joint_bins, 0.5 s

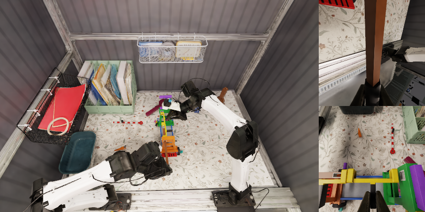R joints 26 116 110 -61 -41 -56, 366 2 207, -4 72 -70, 100 5 -1, 7. L joints -64 57 50 -41 15 -72, 85 26 198, 3 -70 -71, 4 -71 70, 17. Camera -107 67 894, 63 -1 -78, -2 -100 0

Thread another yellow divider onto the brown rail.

128 132 134 125 127 126 0 121 129 128 127 119 122 0
